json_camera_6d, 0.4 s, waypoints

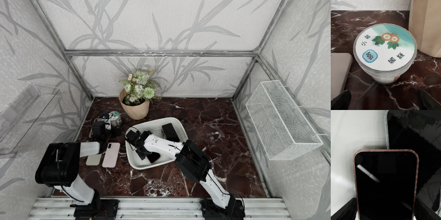R -97 239 860, 4 36 93, 80 -57 19, 72. L -344 108 927, -2 -31 95, 100 -2 1, 87. Camera 847, 0 -62 -78
{"right": {"position": [-0.097, 0.239, 0.860], "rotation": [-0.600, -0.738, 0.308, 0.799, -0.572, 0.187], "gripper": 0.072}, "left": {"position": [-0.344, 0.108, 0.927], "rotation": [-0.010, -0.950, -0.311, 1.000, -0.016, 0.015], "gripper": 0.087}}

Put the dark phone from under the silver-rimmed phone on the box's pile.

{"right": {"position": [-0.098, 0.211, 0.821], "rotation": [-0.603, -0.733, 0.315, 0.796, -0.577, 0.181], "gripper": 0.056}, "left": {"position": [-0.344, 0.107, 0.927], "rotation": [-0.010, -0.950, -0.312, 1.000, -0.015, 0.015], "gripper": 0.088}}
